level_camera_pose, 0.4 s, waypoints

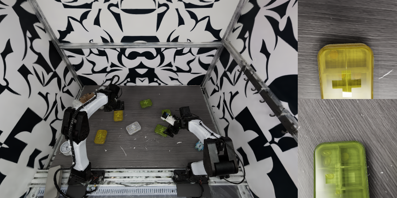R 130 812 405, -54 80 27, 48 3 88, 90. L -241 803 541, 0 97 23, 99 -3 10, 89. Camera 893, 0 78 62, 100 0 0
R533703351446580527548503588090 L440701385500597523599497510089

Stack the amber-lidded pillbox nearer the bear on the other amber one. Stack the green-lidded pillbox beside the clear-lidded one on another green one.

R534703347446581525543501590091 L440703383497599515599501512090
